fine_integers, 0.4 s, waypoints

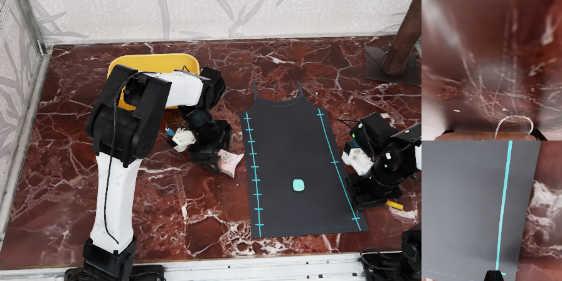R 141 -218 36, 6 14 -99, 17 -98 -12, 0. L 290 72 14, -15 -35 -92, 92 -40 0, 60. Camera -315 130 883, 61 -3 -79, -5 -100 0
14137,-21825,3647,-29985,-2499,-1047,35,28976,7173,1419,24139,15856,-4757,6005

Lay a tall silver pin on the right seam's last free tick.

13346,-22077,2426,-29945,-2623,-641,0,28976,7173,1419,24139,15856,-4757,4188
